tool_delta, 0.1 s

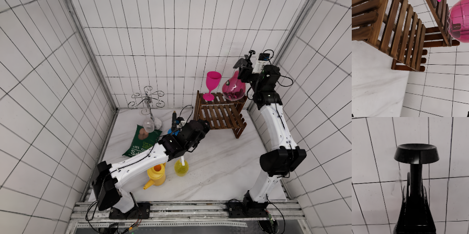R 384 394 684, 0 -1 100, 100 8 0, 74. L 137 584 419, 55 45 71, 45 -87 20, 93. Camera 894, 1 76 65, 100 -2 0

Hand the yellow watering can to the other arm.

R504501500500502499501 L500500500500500500501
